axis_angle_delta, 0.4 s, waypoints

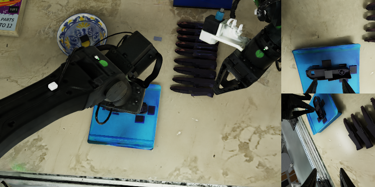R 255 -130 138, -34 56 -76, 59 -50 -63, 39. L 244 70 74, 13 -9 -99, -24 -97 5, 40. Camera 3 2 860, 31 4 -95, 1 -100 -4

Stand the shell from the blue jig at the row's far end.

right position: -0.1 0.1 0.0; rotation: -0.72 0.66 0.20 0.5; gripper: 3.8
left position: -0.2 -0.5 1.1; rotation: 0.04 -0.03 -1.00 21.5; gripper: 4.0
